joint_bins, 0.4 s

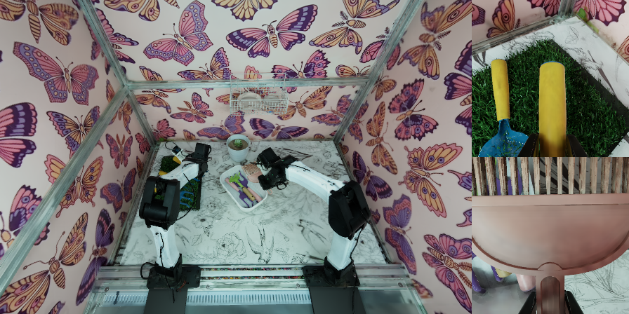R joints 33 108 85 -50 3 8, 360 -80 111, 27 13 -95, 41 -91 -1, 19. L joints -13 112 77 -22 -45 -56, 477 320 123, 54 60 -59, 80 -59 13, 20. Camera -121 56 905, 63 1 -77, -1 -100 -1

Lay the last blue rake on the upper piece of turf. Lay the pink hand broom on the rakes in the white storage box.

147 138 140 128 129 127 0 141 161 177 105 124 117 0
